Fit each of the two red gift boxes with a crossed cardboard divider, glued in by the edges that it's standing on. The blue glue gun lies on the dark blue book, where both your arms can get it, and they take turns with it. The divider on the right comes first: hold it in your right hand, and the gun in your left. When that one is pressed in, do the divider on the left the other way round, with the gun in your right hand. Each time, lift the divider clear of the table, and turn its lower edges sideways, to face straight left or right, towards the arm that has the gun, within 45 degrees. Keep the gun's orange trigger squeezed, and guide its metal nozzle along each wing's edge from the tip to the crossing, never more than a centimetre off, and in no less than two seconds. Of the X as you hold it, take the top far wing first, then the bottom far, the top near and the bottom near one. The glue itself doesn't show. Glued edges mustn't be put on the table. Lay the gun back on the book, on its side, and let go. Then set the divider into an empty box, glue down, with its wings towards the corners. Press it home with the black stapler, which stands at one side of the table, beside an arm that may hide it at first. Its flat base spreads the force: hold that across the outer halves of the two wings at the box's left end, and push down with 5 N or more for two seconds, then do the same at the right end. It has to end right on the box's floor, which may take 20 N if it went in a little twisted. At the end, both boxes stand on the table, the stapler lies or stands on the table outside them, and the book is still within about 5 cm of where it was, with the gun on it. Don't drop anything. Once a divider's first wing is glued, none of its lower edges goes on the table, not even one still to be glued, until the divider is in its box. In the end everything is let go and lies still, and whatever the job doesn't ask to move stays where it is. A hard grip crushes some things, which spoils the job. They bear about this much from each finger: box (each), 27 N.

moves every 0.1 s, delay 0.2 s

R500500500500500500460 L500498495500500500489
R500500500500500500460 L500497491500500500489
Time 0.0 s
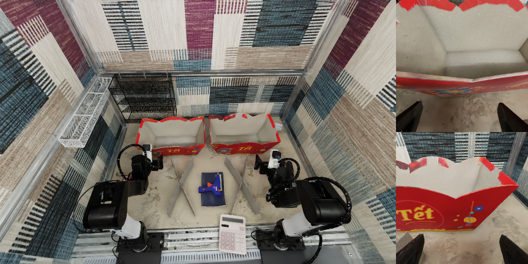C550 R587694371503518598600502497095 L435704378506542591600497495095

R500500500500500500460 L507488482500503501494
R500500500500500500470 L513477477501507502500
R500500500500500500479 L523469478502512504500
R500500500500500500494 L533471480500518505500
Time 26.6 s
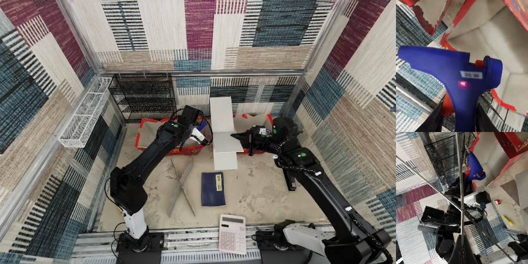C550 R532632357421533552509589456002 L483657393504566575436559451039

L498483496504501498490
L498483496504501498490
L498483495504501498490
L499486495504501498490
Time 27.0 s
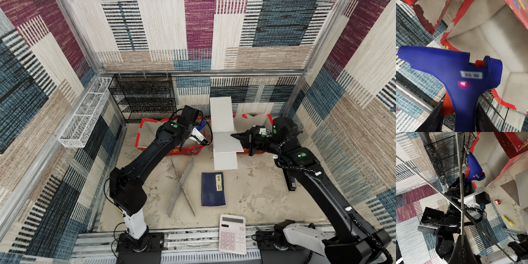C550 R532632357421533552509589456001 L482656393504565576435559452039

L500492493
L501497492501501500490
L502497489501502501490
L502495487502502501490
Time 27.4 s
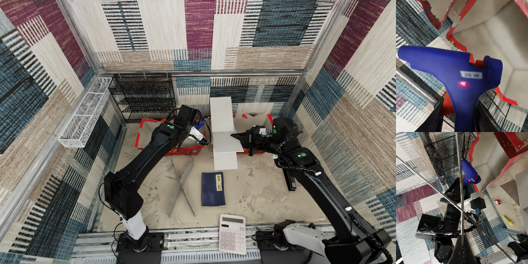C550 R532632357421533552509589456001 L482652391505562578436563455039

L501493485503502501490
L500491486503502501490
L500492486503502501490
L500493487503502501490
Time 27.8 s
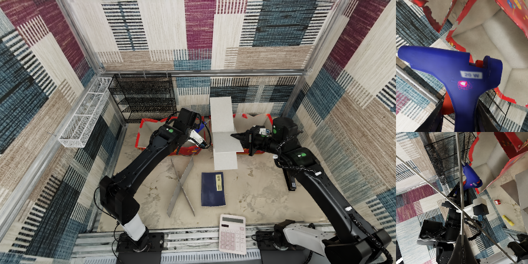C550 R532632357421533552509589456001 L482651386506561579435562457039

L500495487503502501490
L501495487503502501490
L501494488503502501490
L501494488503502501490
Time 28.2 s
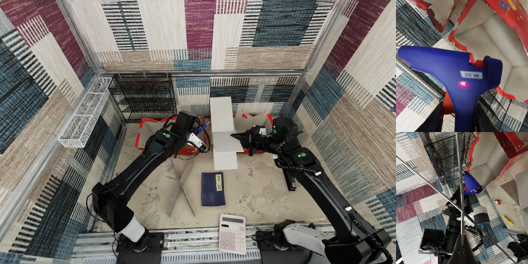C550 R532632357421533552509589456001 L482648381508559580433563460039

L501494488503502500490
L500495488503502500490
L500495488503502500490
L501495488503502501490
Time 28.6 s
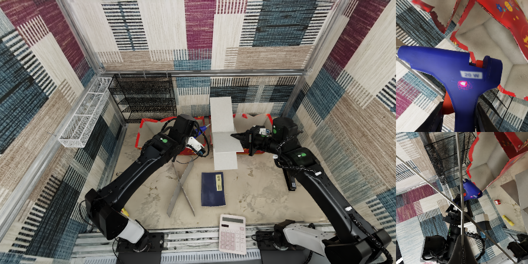C550 R532632357421533552509589456001 L481646377510557582432564464039

L501494488503502501490
L501495488503502500490
L500495489503502500490
L500495489504502500490
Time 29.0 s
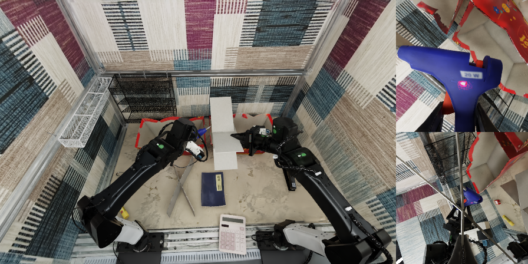C550 R532632357421533552509589456001 L481644372512554583431564468039

L501495489504503500490
L502496489504503500490
L502495490503502500490
L502496492503502500490
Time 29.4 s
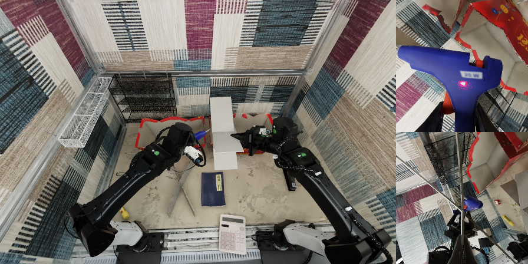C550 R532632357421533552509589456001 L480642367514551585430566472039

L502497495
L501500495502501500490
L501499496
L501500495502501500490
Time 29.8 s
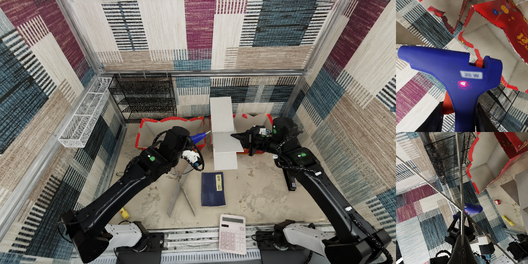C550 R532632357421533552509589456001 L480640363517549586430567476039

L501498496
L501499497502501500490
L503500499
L503502501
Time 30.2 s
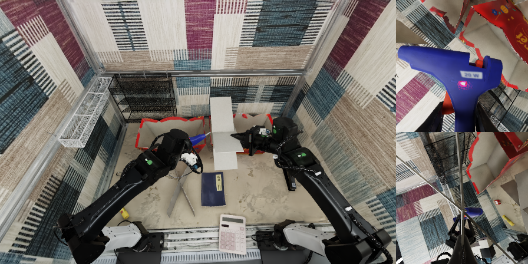C550 R532632357421533552509589456001 L480639361518547587430568478039

L504502503
L504502504
L504502504
L504502503
L503503503
L503503503
